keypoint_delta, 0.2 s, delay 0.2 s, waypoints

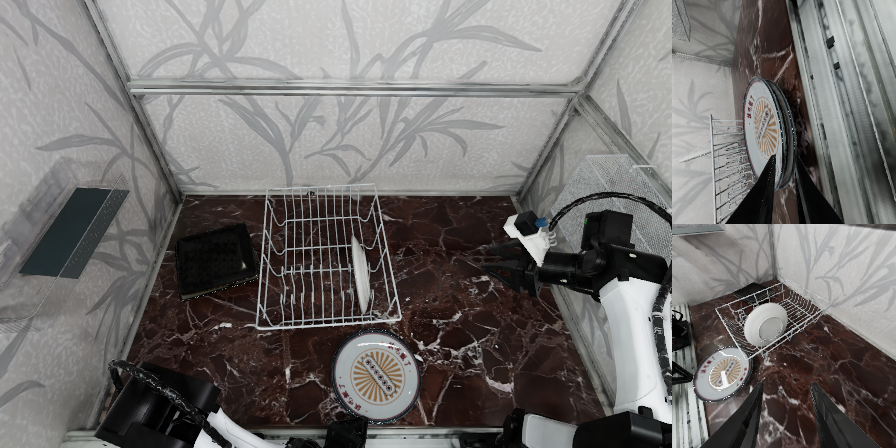R 313 587 402, -72 49 49, 57 1 82, 47. L 60 832 158, 55 54 64, -16 82 -56, 19. Camera 882, 1 77 64, 100 -1 0

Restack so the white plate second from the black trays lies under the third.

R499500500504502504499502496 L490477488506508486498499504
